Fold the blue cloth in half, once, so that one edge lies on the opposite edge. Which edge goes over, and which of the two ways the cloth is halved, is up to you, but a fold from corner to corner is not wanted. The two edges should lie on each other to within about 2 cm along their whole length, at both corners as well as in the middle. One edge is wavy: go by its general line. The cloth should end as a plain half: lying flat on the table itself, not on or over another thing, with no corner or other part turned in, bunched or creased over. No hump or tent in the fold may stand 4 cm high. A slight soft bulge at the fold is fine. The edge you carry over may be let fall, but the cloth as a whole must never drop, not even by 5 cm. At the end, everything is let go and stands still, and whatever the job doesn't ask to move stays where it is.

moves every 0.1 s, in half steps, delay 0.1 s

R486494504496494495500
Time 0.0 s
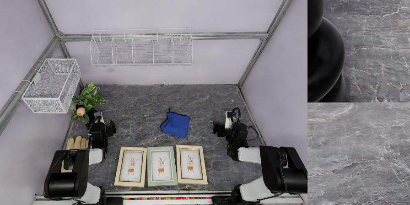C551 R601704375505541591600497496091 L432702373475540588597505525092

R472488509490488492500
R451474518484480484491
R440454530482474479491
R432450531479470477489
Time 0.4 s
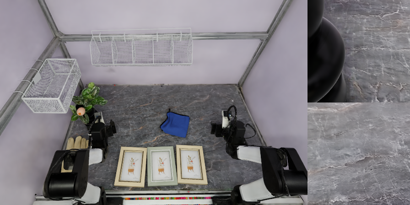C551 R596703376501546589600493503085 L432702373475540588597505525092

R435464523472470473494
R435480514467472473491
R435486510465472472494
R437492511464470471491
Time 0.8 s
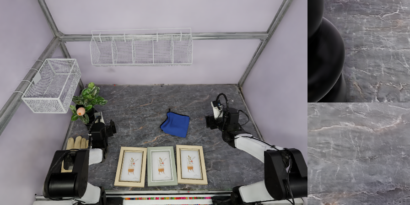C551 R584694382492554584597483520073 L432702373475540588597505525092

R437502511462470470494
R438508509462470470491
R434510507462468470493
R436510508463468468490
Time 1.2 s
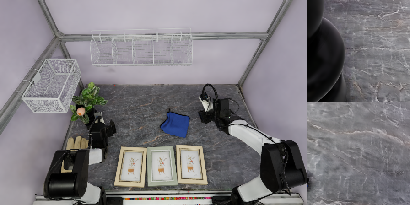C551 R571691387487569571588475541061 L432702373475540588597505525092

R436510508463468468493
R434512507463468468491
R435514505463466468493
R442518502465468469490
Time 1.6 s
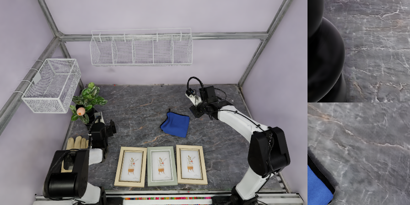C551 R559691392486580558576471558049 L432702373475540588597505525092

R452518496467472473493
R465520489471476475500
R481516485477484480500
R485512485479486484494
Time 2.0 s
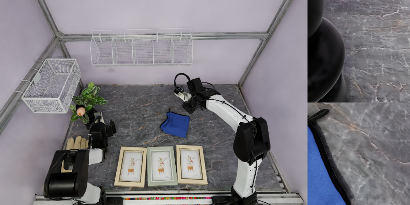C551 R550692395488588547564471571042 L432702373475540588597505525092

R487510490483488486494
R481508496486488488500
R482510495486488488500
R483510493485488489500
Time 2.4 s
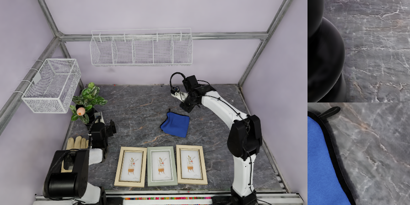C551 R548693395491591541559472576037 L432702373475540588597505525092

R484508496487490490500
R485508494487490490500
R486508492489492491500
R491508491490494492500
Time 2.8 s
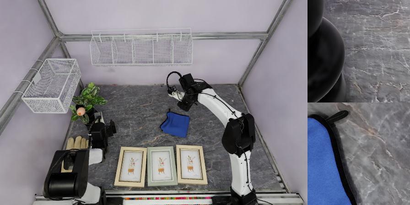C551 R545693396492592538555473579037 L432702373475540588597505525092

R497508489492496493500
R500506491494496494500
R499504493495496497500
R498504495
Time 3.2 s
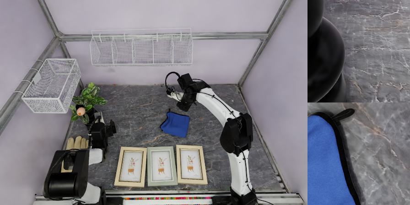C551 R545693395493593536554474580037 L432702373475540588597505525092

R497504496
R499504497
hold
hold
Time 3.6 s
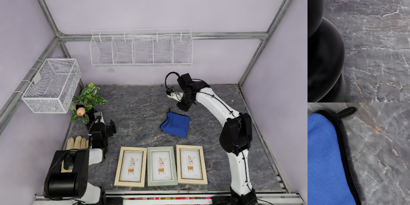C551 R545694395493594534553474581037 L432702373475540588597505525092

hold
hold
hold
R500530504492494493500
R503558506483486489500
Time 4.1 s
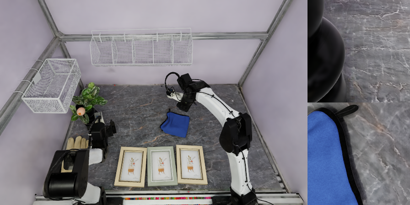C551 R545694395494594534552474581037 L432702373475540588597505525092

R504558505485486489500
R511570497480484487500
R514568496478480486500
R511550501483484489500
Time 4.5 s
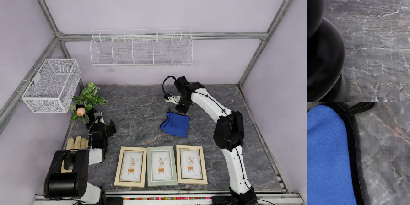C551 R544705396497597525543478587037 L432702373475540588597505525092

R513554498482484488500
R517550494481486489500
R516546500483486489500
R518540496484490491500
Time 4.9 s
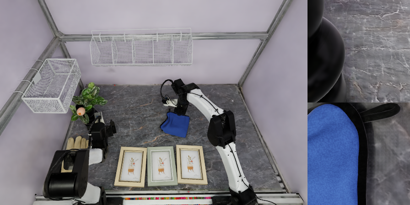C551 R544713398501598518535483592037 L432702373475540588597505525092

R520534493488494493500
R520528493491498495500
R518524496495500497500
R518528496
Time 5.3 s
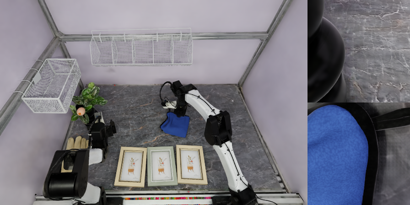C551 R544717397502599515531485594037 L432702373475540588597505525092

R518534496495502497500
R517534498
R516534500
R516530500
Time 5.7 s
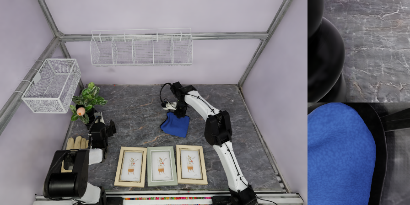C551 R544719397503599514531486594037 L432702373475540588597505525092

R516524500
R516524500
R516524500
R517524498
R517524498
R514522499
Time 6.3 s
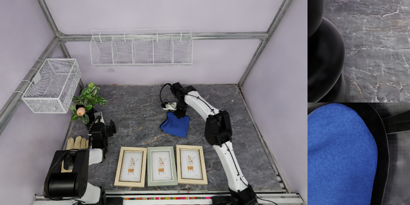C551 R544720397503599515531485594037 L432702373475540588597505525092

R515522497
R514522499
R514522499497502498463
R514522499497502498463
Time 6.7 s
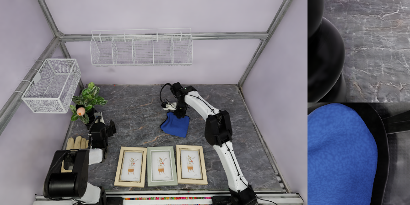C551 R544719398502599516531484594015 L432702373475540588597505525092

R516524495494502499485
R515520490492502498492
R515520490492502498492
R515518490492502498492
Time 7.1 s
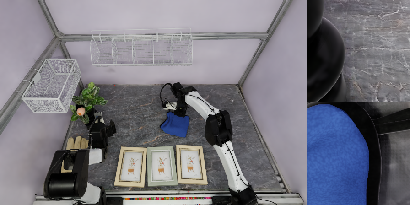C551 R544720398502599516531484594009 L432702373475540588597505525092

R513518489493502496492
R513518489493502496492
R512518491493502496492
R513518489493502496492
R514518492493502496492
R514518492493502496492
R514518492495502497492
R514518492495502497492
R514484492498502495492
R514452492504502493492
R513414493512502491492
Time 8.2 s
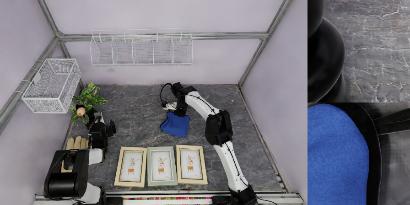C551 R545720398502599516531484594009 L432702373475540588597505525092

R513378493517502489492
R501350482521502491492
R494360490522502498492
R485354478522502501492
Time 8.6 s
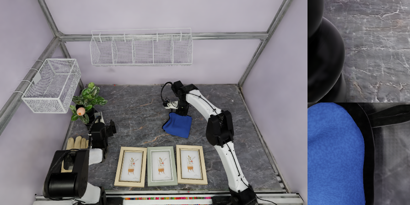C551 R547711396509598519530479593009 L432702373475540588597505525092

R477376462520502502492
R477392446515502502492
R473416437512502502492
R474436440511504504492
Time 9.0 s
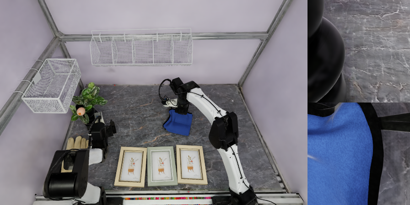C551 R544701389510597522528476593009 L432702373475540588597505525092

R478454449511506504492
R478462458515506506492
R477464464517506507492
R476462466518504508492
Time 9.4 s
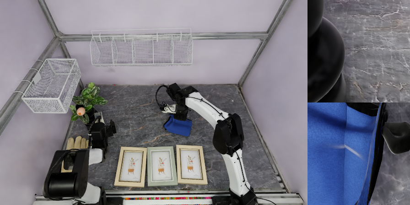C551 R543703379512597520528478593009 L432702373475540588597505525092

R473460471517504510492
R473462474517504510492
R473468474519506511492
R473474471520506509492
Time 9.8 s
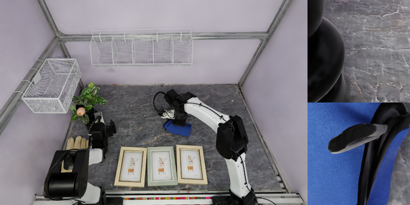C551 R540705373512597521527477593009 L432702373475540588597505525092

R471480470521504507492
R470486472523504508492
R471492477527504508492
R475492484530506508492
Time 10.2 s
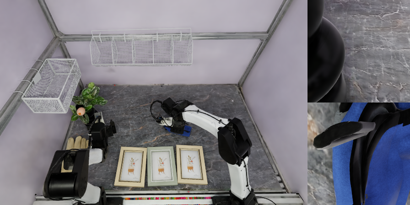C551 R539711365514596523526474593009 L432702373475540588597505525092

R473486494529506509492
R476472507526506510492
R476468510525506512492
R479468509524504511492
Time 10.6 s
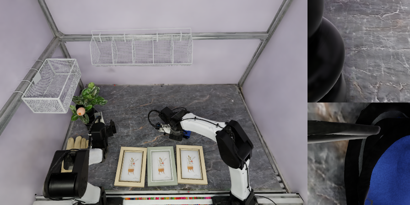C551 R537716362515595529526468591009 L432702373475540588597505525092

R479470504523504508492
R477472503520504509492
R480472503520504509492
R482474504520504509492
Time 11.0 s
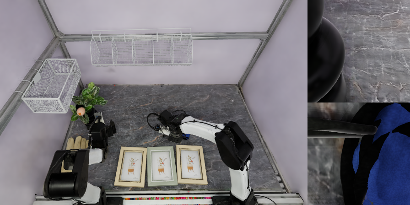C551 R537718361516593533526463589009 L432702373475540588597505525092

R481474501518502508492
R481472501516502509492
R481470501513502510492
R481470501510502510492
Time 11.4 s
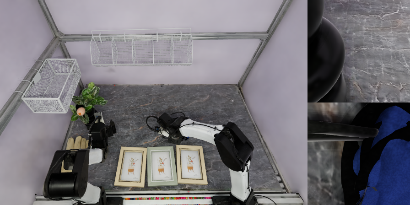C551 R537719361517591537526459587009 L432702373475540588597505525092

R481470501508502511492
R481468501508502511492
R481468501508500511492
R481470501508500511492
R484472500508500511492
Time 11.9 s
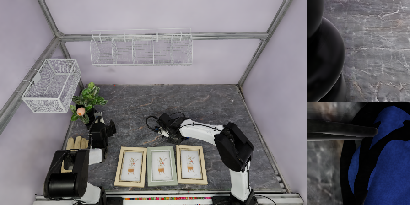C551 R536718361516591538527459587009 L432702373475540588597505525092

R489476503507502508492
R495484504504502505492
R498494503
hold
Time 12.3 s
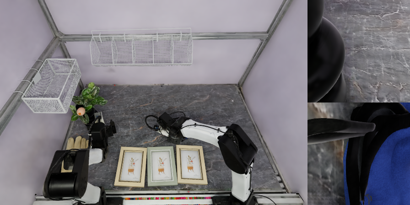C551 R534715361513590541529457586009 L432702373475540588597505525092

hold
hold
hold
hold
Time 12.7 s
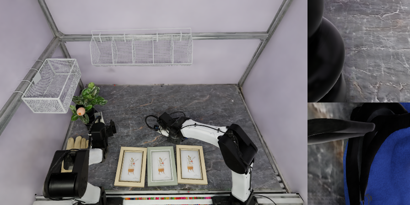C551 R534715361513590541529457586009 L432702373475540588597505525092

hold
hold
R499498502500500500515
R499498502500500500515
R499498502500500500512
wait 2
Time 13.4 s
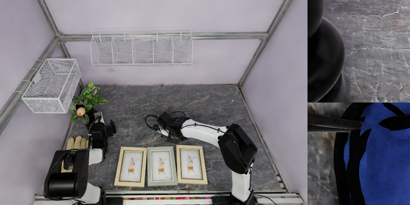C551 R534715361513590541529457586022 L432702373475540588597505525092

hold
R499482493499500497515
R499460486501500498515
R495428476501498503529
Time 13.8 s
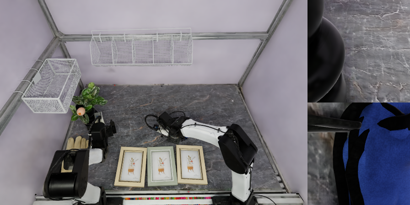C551 R534714361513590541529457586032 L432702373475540588597505525092

R497402469503496506522
R497382469505494512531
R498380467505492516520
R500398470503492515524
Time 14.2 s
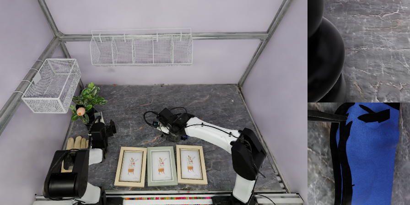C551 R532696358505589545529455584076 L432702373475540588597505525092

R502418471500492512514
R501456478497492505507
R501484482495492502500
R501500487494494499500
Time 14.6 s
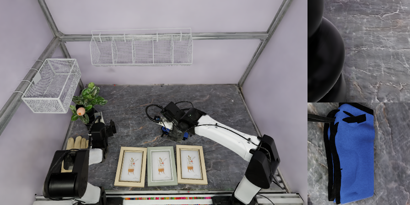C551 R531685355499588547531455584090 L432702373475540588597505525092

R501502489497496498500
R499500493
R498500495
R499500497
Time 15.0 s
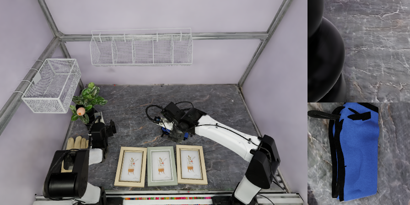C551 R532686354499589546530457585090 L432702373475540588597505525092

R499500497
hold
hold
hold
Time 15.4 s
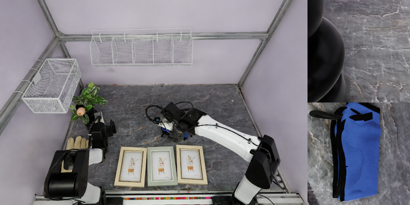C551 R531686354499589545529457585090 L432702373475540588597505525092

hold
hold
hold
hold
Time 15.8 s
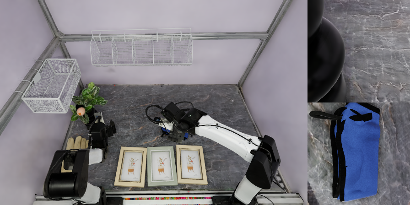C551 R531685354499589546529457585090 L432702373475540588597505525092

hold
hold
hold
hold
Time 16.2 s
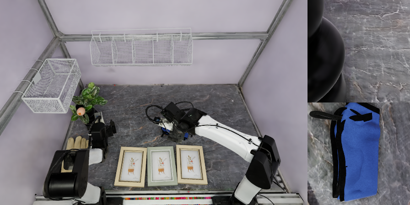C551 R531685354499589546529457585090 L432702373475540588597505525092

hold
hold
hold
hold
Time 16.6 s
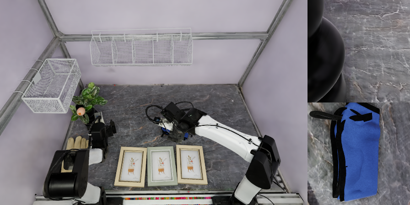C551 R531685354499589546529457585090 L432702373475540588597505525092

done
